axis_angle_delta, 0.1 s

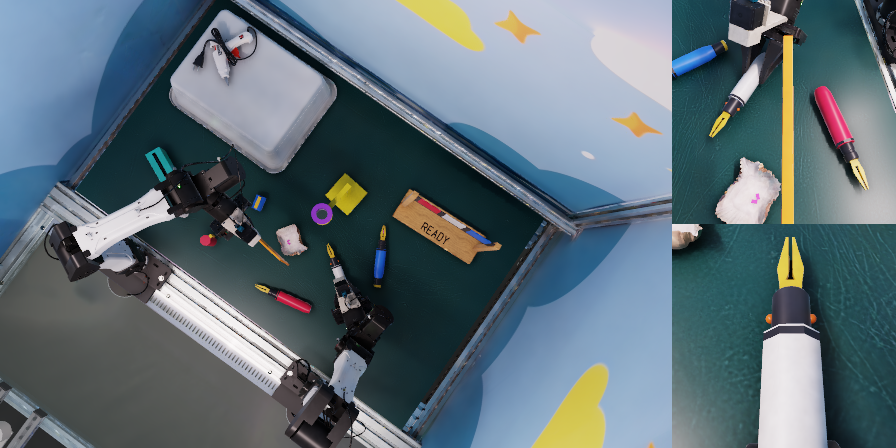R 272 -200 21, 44 64 -63, 84 -55 2, 26. L 252 47 229, -10 -78 -61, -99 11 2, 4. Camera 313 -144 1471, 6 4 -100, 58 -81 0

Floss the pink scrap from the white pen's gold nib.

right position: -0.9 0.1 -0.6; rotation: 0.57 0.63 0.53 1.9; gripper: 0.0
left position: 0.0 0.0 0.0; rotation: 0.94 0.12 0.31 0.1; gripper: 0.0
